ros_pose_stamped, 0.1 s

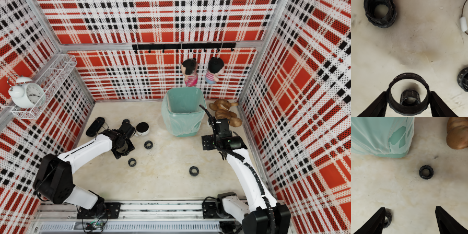R 283 -256 186, 55 9 -83, 17 -98 0, 72. L 282 214 79, 25 15 -96, 57 -82 2, 55. Camera -129 -86 890, 63 1 -78, 0 -100 -2
right_pose: {position: {x: 0.2833, y: -0.2558, z: 0.1860}, orientation: {x: -0.952, y: -0.083, z: -0.293, w: 0.024}}
right_gripper: {position: 0.0724}
left_pose: {position: {x: 0.2821, y: 0.2139, z: 0.0791}, orientation: {x: -0.944, y: -0.298, z: -0.142, w: 0.033}}
left_gripper: {position: 0.0553}

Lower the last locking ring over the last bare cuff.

right_pose: {position: {x: 0.2836, y: -0.2557, z: 0.1862}, orientation: {x: -0.952, y: -0.083, z: -0.294, w: 0.024}}
right_gripper: {position: 0.0716}
left_pose: {position: {x: 0.2629, y: 0.1993, z: 0.0817}, orientation: {x: -0.950, y: -0.267, z: -0.161, w: 0.014}}
left_gripper: {position: 0.0140}
